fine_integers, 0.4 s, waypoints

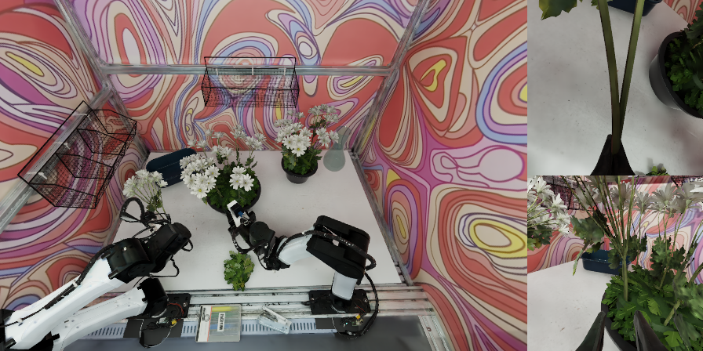R 269 71 179, 78 62 1, 62 -78 9, 23. L 180 244 163, 70 8 -71, 43 -84 33, 3. Camera -145 -34 857, 64 -2 -77, -2 -100 1
26873,7130,17942,-18173,-7335,-19025,2319,17957,24409,16332,26482,8338,11334,338

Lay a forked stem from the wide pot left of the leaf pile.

29280,8421,15853,-18912,-6241,-20375,2344,20273,31557,8279,30004,7079,9730,116
